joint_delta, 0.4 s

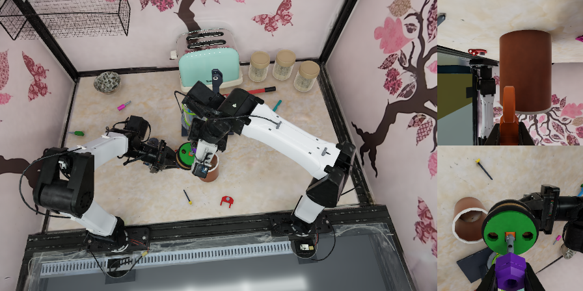R joints 54 96 102 -73 -10 -112, 204 11 260, 10 42 -90, 22 88 43, 27. L joints -14 96 50 -38 66 -96, 219 81 112, -22 -88 -42, 97 -24 0, 14. Camera -133 -28 915, 45 -3 -89, -8 -100 -1

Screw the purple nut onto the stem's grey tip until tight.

R504500485513503506473 L500500500500500500486
